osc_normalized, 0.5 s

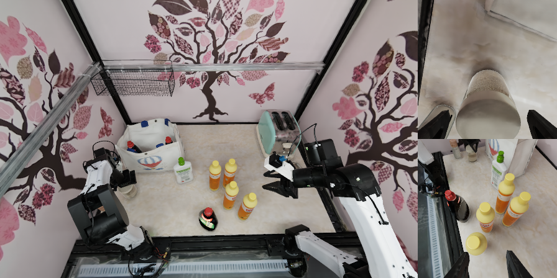R 149 -158 323, 25 72 -65, 94 -34 -1, 44. L 256 444 87, 13 4 -99, 34 -94 1, 85. Camera -107 49 856, 64 -2 -76, -3 -100 0

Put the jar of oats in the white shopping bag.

[0.000, 0.000, 0.000, 0.000, 0.000, 0.000, 0.00, 0.005, 0.002, -0.012, 0.000, 0.000, 0.000, -0.93]
